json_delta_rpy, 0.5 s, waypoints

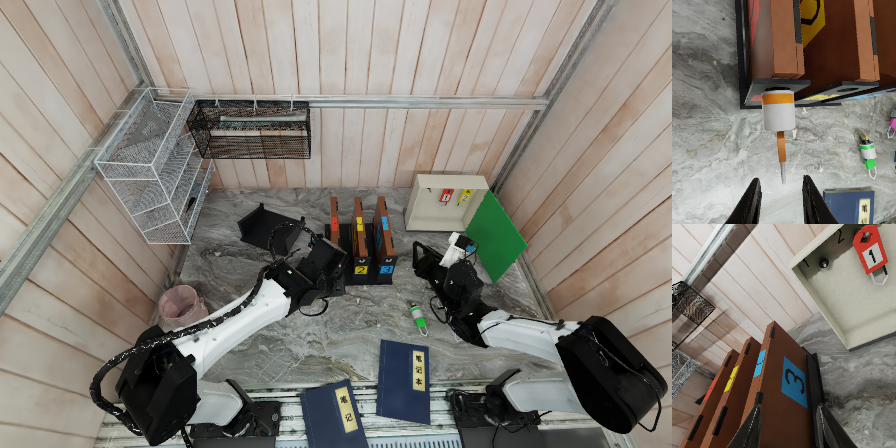R 361 -168 181, 97 20 -16, 5 -77 -63, 40. L 277 75 159, 48 -31 -82, -5 -95 32, 29. Camera -106 90 878, 62 -3 -78, -4 -100 1

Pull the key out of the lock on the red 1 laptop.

{"right": {"position": {"x": 38.9, "y": -31.4, "z": 0.0}, "rotation": {"roll": -15.6, "pitch": -4.8, "yaw": -0.5}}, "left": {"position": {"x": 4.1, "y": 1.9, "z": 2.0}, "rotation": {"roll": 1.3, "pitch": -0.7, "yaw": 1.4}, "grip": 0.30}}
